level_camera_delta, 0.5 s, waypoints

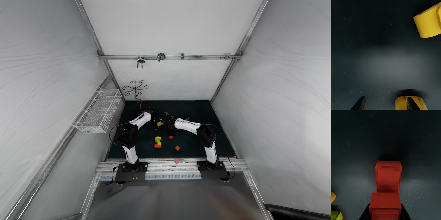R 56 837 385, -3 100 2, 100 3 2, 31. L -122 816 441, 1 100 1, 100 -1 3, 53. Camera 886, 0 77 64, 100 0 0

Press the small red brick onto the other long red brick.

R502505498499500499469 L500500500500500500501
